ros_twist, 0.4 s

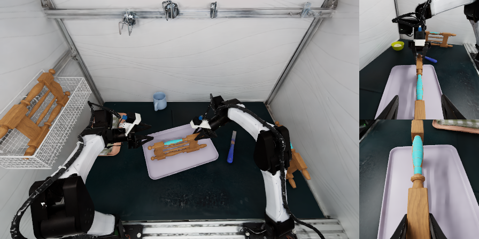R 387 -31 131, -19 75 -64, 97 25 0, 26. L 334 179 244, 25 -94 -21, -97 -25 1, 57. Camera -58 59 795, 64 -1 -77, -2 -100 0

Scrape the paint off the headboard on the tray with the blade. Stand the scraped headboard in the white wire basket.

right_twist: {linear: {x: 0.001, y: -0.003, z: -0.004}, angular: {x: 0.00, y: -0.01, z: 0.00}}
right_gripper: {position: 0.058}
left_twist: {linear: {x: 0.000, y: 0.000, z: 0.000}, angular: {x: 0.00, y: 0.00, z: 0.00}}
left_gripper: {position: 0.058}
